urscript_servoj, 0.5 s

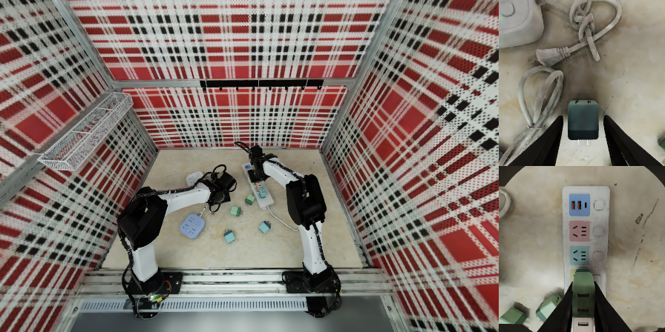R joints 24 124 99 -45 2 3, 459 -105 69, 33 11 -94, 34 -94 0, 25. L joints -38 113 73 -33 -20 -52, 363 90 32, 42 10 -90, 27 -96 2, 58. Camera -53 -67 796, 64 0 -77, -1 -100 -1
servoj([0.4239, 2.1692, 1.7332, -0.7838, 0.0310, 0.0588]) # right
rq_move(187) # right
servoj([-0.6687, 1.9786, 1.2764, -0.5826, -0.3447, -0.9063]) # left
rq_move(101) # left

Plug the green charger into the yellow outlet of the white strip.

servoj([0.4238, 2.1879, 1.7048, -0.7941, 0.0273, 0.0601]) # right
rq_move(255) # right
servoj([-0.6596, 2.0197, 1.2901, -0.5699, -0.3505, -0.8848]) # left
rq_move(100) # left
